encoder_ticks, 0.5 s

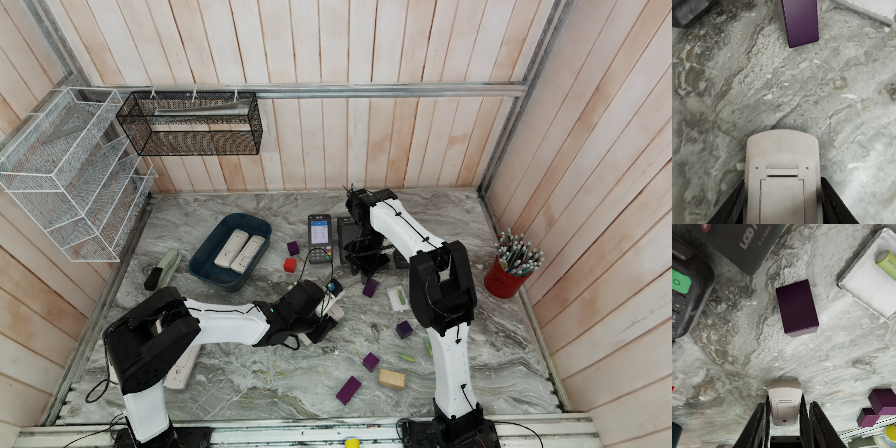R joints 21 122 105 -77 -11 70, 357 -134 87, -14 15 -98, -75 -66 0, 32. L joints -52 108 54 4 -2 -3, 280 -45 16, 42 -49 -77, -76 -65 0, 48. Camera -138 -68 891, 64 -1 -77, -2 -100 -1
2288,3434,3246,1169,1927,2842,32,1457,3276,2660,2098,2024,2015,48

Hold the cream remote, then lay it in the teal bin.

2288,3434,3246,1169,1927,2842,17,1458,3276,2658,2099,2026,2016,60
